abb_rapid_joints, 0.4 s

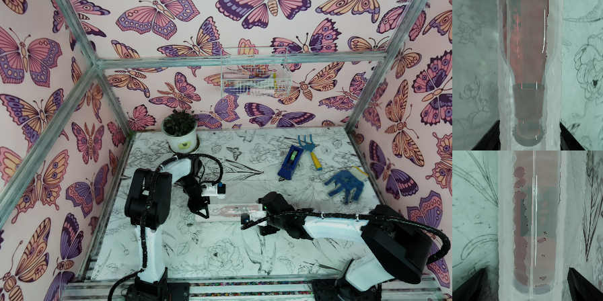R joints 48 89 36 2 8 -53, 261 -53 39, 52 38 -77, 82 1 57, 82. L joints -14 119 80 -70 27 76, 277 152 34, -38 -38 -84, -91 1 41, 53. Camera -121 65 889, 64 0 -77, -2 -100 -2
T_ROB_R: MoveAbsJ [47.6,88.6,36.0,2.1,7.7,-53.4], vmax, fine, tool0;
T_ROB_R: g_MoveTo 82.0;
T_ROB_L: MoveAbsJ [-14.4,118.6,80.3,-69.8,27.4,75.8], vmax, fine, tool0;
T_ROB_L: g_MoveTo 53.1;

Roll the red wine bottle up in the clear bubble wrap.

T_ROB_R: MoveAbsJ [48.1,88.6,35.9,6.0,7.8,-54.1], vmax, fine, tool0;
T_ROB_R: g_MoveTo 83.4;
T_ROB_L: MoveAbsJ [-13.6,120.4,82.5,-73.5,29.1,76.2], vmax, fine, tool0;
T_ROB_L: g_MoveTo 49.8;
